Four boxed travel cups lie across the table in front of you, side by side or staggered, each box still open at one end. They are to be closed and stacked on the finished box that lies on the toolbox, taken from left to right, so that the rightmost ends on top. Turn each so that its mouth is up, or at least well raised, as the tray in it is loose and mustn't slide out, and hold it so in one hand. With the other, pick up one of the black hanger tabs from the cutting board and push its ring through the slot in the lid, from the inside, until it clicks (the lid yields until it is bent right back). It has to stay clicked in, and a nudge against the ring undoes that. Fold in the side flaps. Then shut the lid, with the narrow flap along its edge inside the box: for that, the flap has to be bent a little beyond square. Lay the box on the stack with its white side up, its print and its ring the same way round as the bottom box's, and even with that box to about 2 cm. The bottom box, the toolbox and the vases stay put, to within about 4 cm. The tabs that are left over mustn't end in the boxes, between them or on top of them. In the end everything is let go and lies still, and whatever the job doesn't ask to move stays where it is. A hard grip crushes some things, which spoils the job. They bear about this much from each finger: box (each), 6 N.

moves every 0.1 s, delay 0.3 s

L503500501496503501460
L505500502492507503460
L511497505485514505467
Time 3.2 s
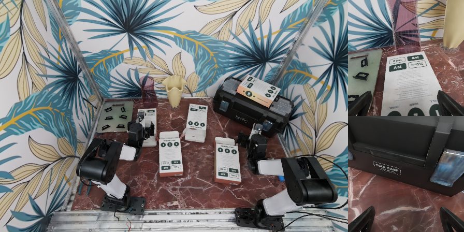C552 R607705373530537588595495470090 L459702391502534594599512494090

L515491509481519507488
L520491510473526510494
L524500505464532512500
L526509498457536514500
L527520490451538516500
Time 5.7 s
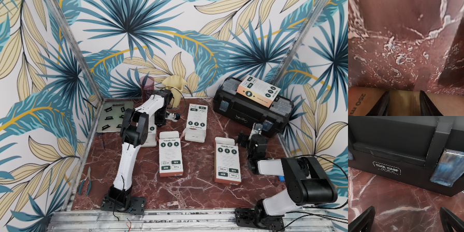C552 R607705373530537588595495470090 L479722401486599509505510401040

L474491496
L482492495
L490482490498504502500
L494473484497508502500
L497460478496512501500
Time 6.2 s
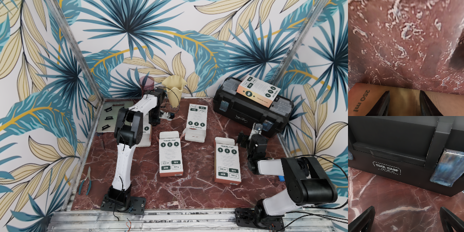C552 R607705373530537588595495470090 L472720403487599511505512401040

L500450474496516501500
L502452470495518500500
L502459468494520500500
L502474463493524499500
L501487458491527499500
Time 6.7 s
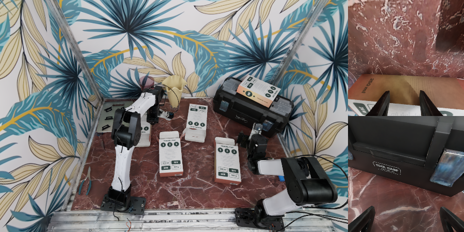C552 R607705373530537588595495470090 L471712400487598512495511401040

L498496450489532499500
L499498450491537497500
L501497452492538496500
L502495457493537495500
L504495468495531496500
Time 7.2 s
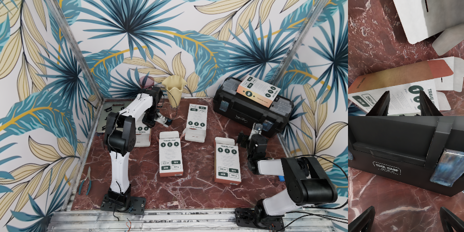C552 R607705373530537588595495470090 L470706387490599507466503406040

L504497472495526496500
L504497480496517497500
L503495486497511497500
L503493490498506498500
L502493490498504498500
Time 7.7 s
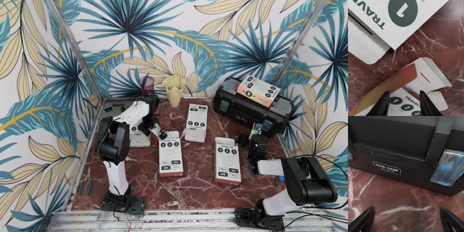C552 R607705373530537588595495470090 L469707375494600503435499424040

L501493489498503499500
L501494489498502499500
L501494490498502499500
L500497492497501499500
L499500493497500500500
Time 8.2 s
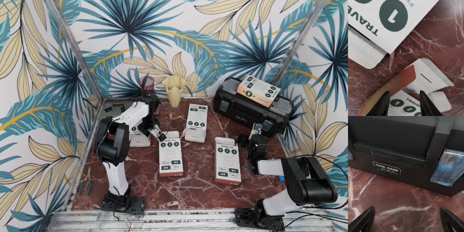C552 R607705373530537588595495470090 L469707374496600504430500428040

L499501496
L499501498
hold
hold
hold
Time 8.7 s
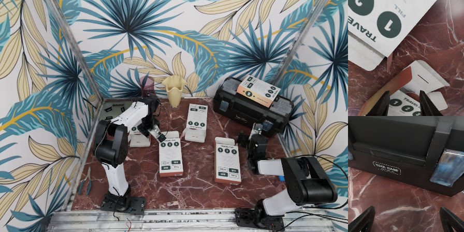C552 R607705373530537588595495470090 L470706372497600502429499430040

hold
L498508499
L497515498
L497521499
L499521503
L501521508504499499500
L502522509504499499500
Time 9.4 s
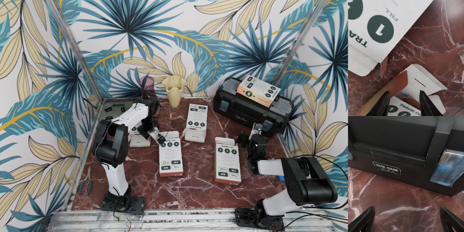C552 R607705373530537588595495470090 L469709369496600499429496430040

L504520512503499499500
L506518514
L507518514502500500476
L508517514501499500476
L509515514502499500487
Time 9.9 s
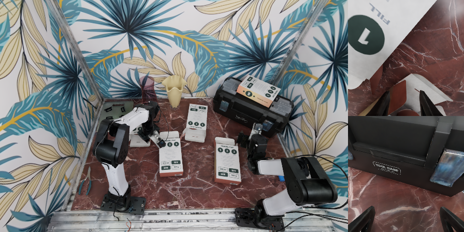C552 R607705373530537588595495470090 L469715369496600501429498430040

L509515515
L508510515
L506506515503499500500
L505503513503499500500
L504502512503499500500
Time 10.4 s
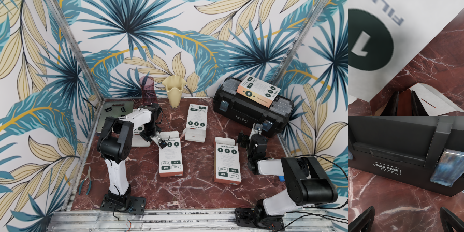C552 R607705373530537588595495470090 L471721371496600499429497430017

L503503511
L503503511
L502503510502499500489
L501502507502499500489
L500500504501500500495
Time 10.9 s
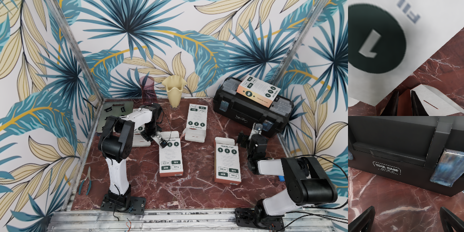C552 R607705373530537588595495470090 L471721372496600500429497430017

hold
hold
hold
hold
hold
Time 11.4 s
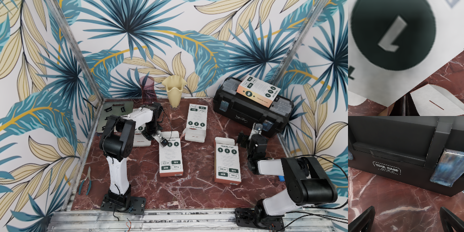C552 R607705373530537588595495470090 L472722374497600502429499429002

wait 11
L500495498498497499500
L501489498497494497500
L502479498495489493500
L504472497493485490500
L504463499492481485500
L505457498491478481500
L506456497490477476500
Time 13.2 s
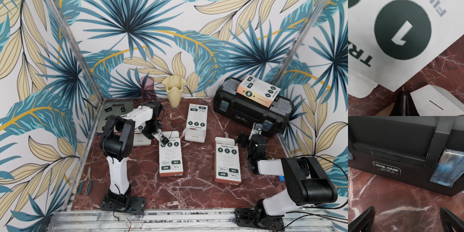C552 R607705373530537588595495470090 L473718374499600499432498427002

L508455497491477473500
L511455497492478470500
L513453497493478468500
L514451498494479466500
L515448500495479465500
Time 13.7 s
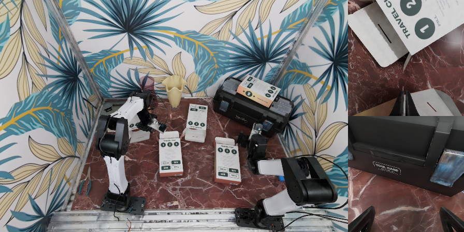C552 R607705373530537588595495470090 L472706377521597493453503412002

L513449502497480465500
L512449504498480465500
L510451504499481466500
L508454504499481468500
L507459505500482469500
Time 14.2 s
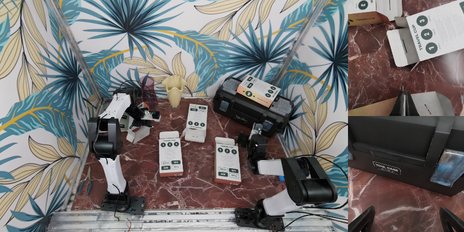C552 R607705373530537588595495470090 L472694379553585496480508402002

L506461507501483471500
L504462508502484472500
L503461508502484472500
L502462507503485473500
L501462507503485473500
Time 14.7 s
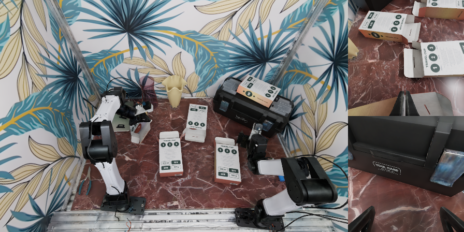C552 R607705373530537588595495470090 L471684381575566509506506400002

L500461508504485474500
L499461509504485474500
L498461509505485475500
L497461510506485476500
L496460510506486477500
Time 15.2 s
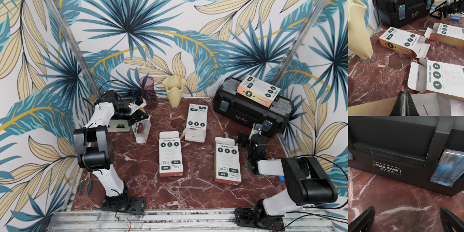C552 R607705373530537588595495470090 L469679383585547524529498404002

L495459510507486477500
L494458510507486478500
L493457508507486479500
L493456507506486479500
L492456506505484480500
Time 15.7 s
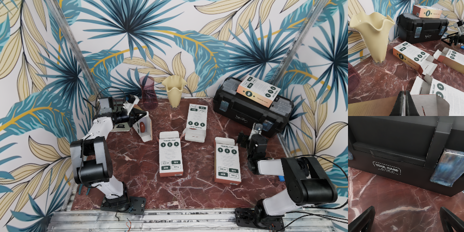C552 R607705373530537588595495470090 L467675385585529545550486415002

L492457506504482481500
L491457505503480481500
R490492498500496500500 L492458503503481483500
R480484495500492500500 L493460502503482485500
R465469492501486501500 L497461495504485487500
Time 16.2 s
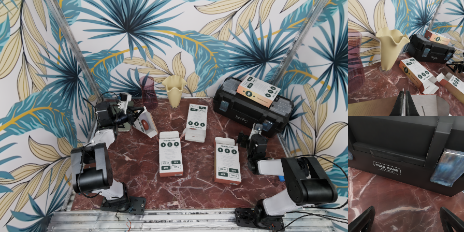C552 R607705373530537588595495470090 L464669389577514562563467429002

R452459489501480501500 L500464489504486488500
R446459487499477501500 L504465477505487489500
R444462487497475500500 L506463469505487489500
R442465487496475499500 L508463462505486489500
R441467486496474499500 L506465460504485488500
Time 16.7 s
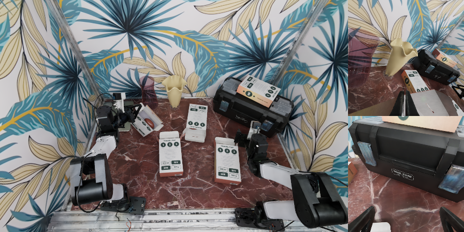C552 R597694370518534592598498482090 L462663388564508576569451447002

R440472484496474499500 L505471463503486488500
R441474484497474499500 L502476468501486488500
R441479483498474499500 L499484477501488490500
R442480484499474499500 L496489483501490492500
R442482484500474500500 L493499490503492495500
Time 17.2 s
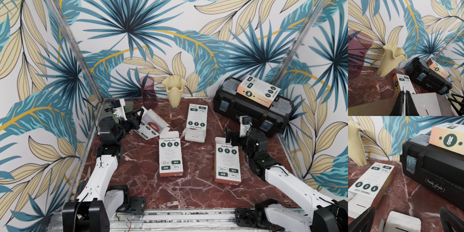C552 R575679366488534593599499513090 L467654373554502584570442457002

R441482484501474500500 L492505494505495497500
R439486484502473500500 L492511496507497500500
R438489484502472501500 L493512496510499501500
R438489484502472501500 L493505497514500502500
R437485484504472502500 L493500498516501502500
